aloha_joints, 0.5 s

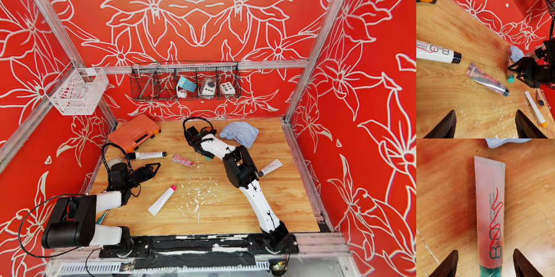R joints 38 139 117 -53 25 62, 463 -49 39, 43 -21 -88, -48 -88 -3, 65. L joints 3 79 18 34 34 -31, 333 219 104, 75 -54 -38, -17 -71 68, 67. Camera -146 -60 888, 64 1 -77, -2 -100 -3
[0.045, 1.382, 0.308, 0.602, 0.599, -0.537, 0.72, 0.656, 2.433, 2.045, -0.933, 0.431, 1.086, 0.69]

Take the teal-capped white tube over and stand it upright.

[0.045, 1.382, 0.308, 0.602, 0.599, -0.537, 0.70, 0.629, 2.479, 2.049, -0.886, 0.428, 1.057, 0.68]
